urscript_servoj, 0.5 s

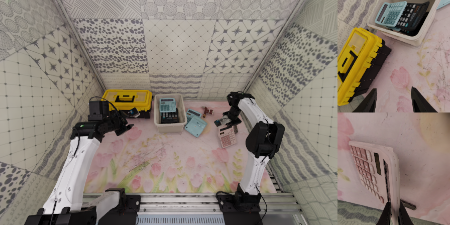R joints -3 124 114 -81 6 -111, 413 -343 106, -4 -9 -99, 95 31 -6, 13. L joints 3 70 76 -53 19 60, 326 264 274, 64 -32 -70, -74 -50 -45, 50. Camera -44 60 799, 63 0 -77, 0 -100 0
servoj([-0.0535, 2.1659, 1.9881, -1.4131, 0.1063, -1.9387]) # right
rq_move(220) # right
servoj([0.0443, 1.2258, 1.3189, -0.9308, 0.3400, 1.0532]) # left
rq_move(116) # left

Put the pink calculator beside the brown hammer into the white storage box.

servoj([-0.0541, 2.1390, 2.0658, -1.4611, 0.0690, -1.9299]) # right
rq_move(255) # right
rq_move(118) # left
